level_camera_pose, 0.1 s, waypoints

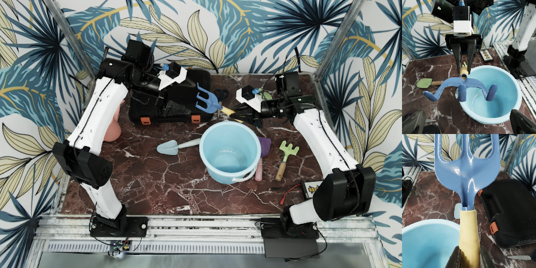R 95 653 452, -90 40 16, 13 -10 99, 20. L -47 572 454, 92 38 -10, -14 9 -99, 93. Camera 940, -2 87 50, 100 2 0
R524663363410540516513490599020 L488643364592538490486509401093

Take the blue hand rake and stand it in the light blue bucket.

R524663363410540516513490599000 L495645365592538492487509401093
